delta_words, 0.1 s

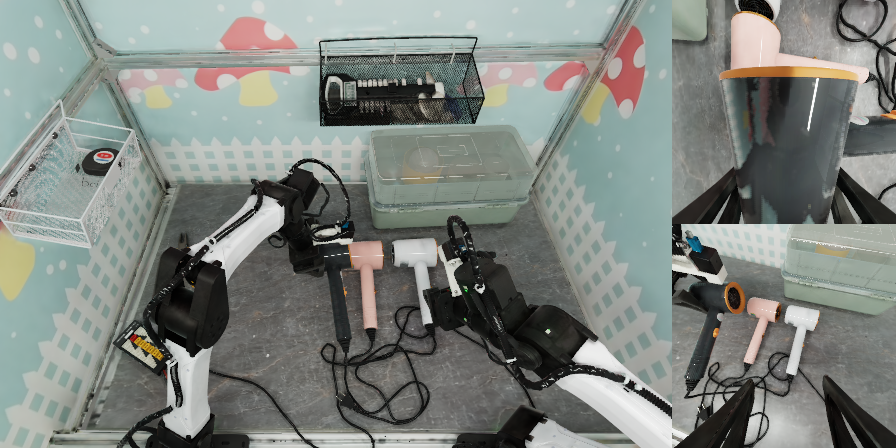R 202 657 364, -20 66 72, 95 -3 30, 64. L -48 763 504, 31 95 7, 13 3 -99, 72. Camera 893, 0 78 62, 100 0 0

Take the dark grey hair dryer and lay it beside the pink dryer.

R left 2 down 4 near 5 tipnear 4 ccw 5 tipleft 1 open 1 L left 35 down 14 away 13 tipnear 2 cw 7 tipleft 4 close 41
